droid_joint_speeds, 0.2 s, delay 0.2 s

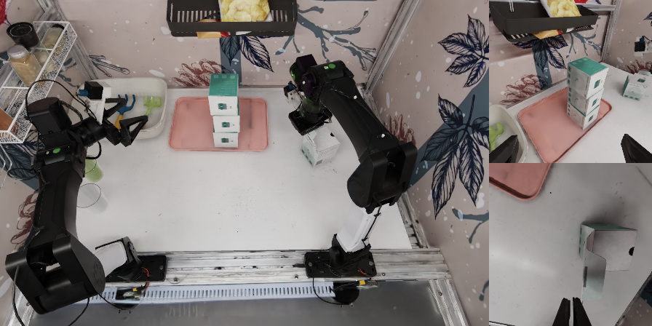R joints 19 101 104 -83 7 -9, 344 -214 213, 18 -7 -98, 43 -89 15, 2. L joints 19 63 53 -10 62 16, 331 262 319, 71 -68 -19, -68 -73 2, 88. Camera -172 -15 867, 53 -2 -85, -2 -100 1

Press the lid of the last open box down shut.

[-0.01, -0.07, -0.61, 0.50, -0.03, -0.13, 0.97, 0.00, 0.00, 0.00, 0.00, 0.00, 0.00, 0.00]
